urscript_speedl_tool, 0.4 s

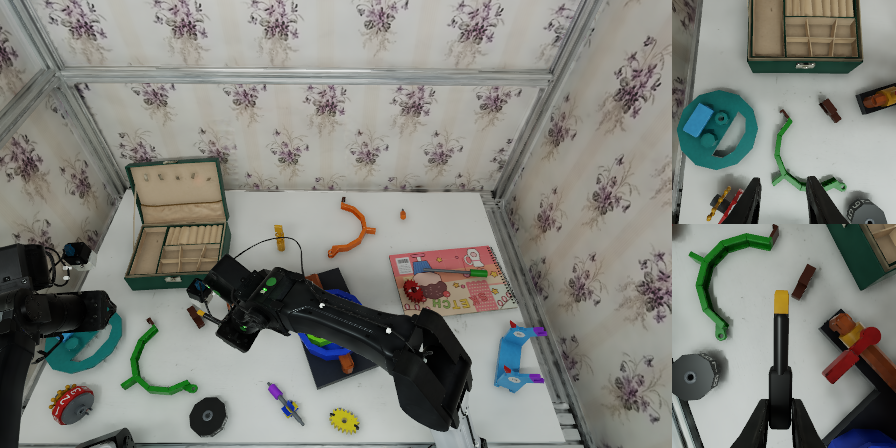R -188 724 343, -44 88 18, 39 1 92, 15. L -423 657 348, -1 86 52, 100 -3 7, 32. Camera 867, 1 76 65, 100 -2 0

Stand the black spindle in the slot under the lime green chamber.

speedl(in_tool([0.074, 0.034, -0.122, 0.11, 0.52, -0.22]), a=5) # right
rq_move(255) # right
speedl(in_tool([0.012, 0.123, -0.096, -0.46, 0.16, 0.33]), a=5) # left
rq_move(137) # left
